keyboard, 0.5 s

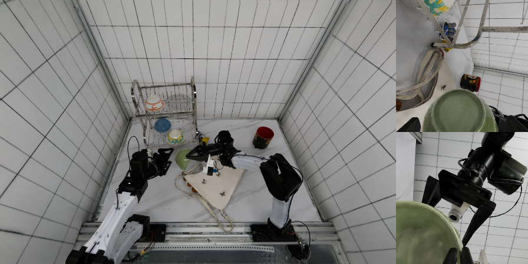R -40 651 400, -96 1 -29, 2 -99 -11, 6. L -131 679 414, 55 37 75, 22 -93 30, 78. Camera 882, 0 76 65, 100 -1 0

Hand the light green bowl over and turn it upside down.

R> s1 x6
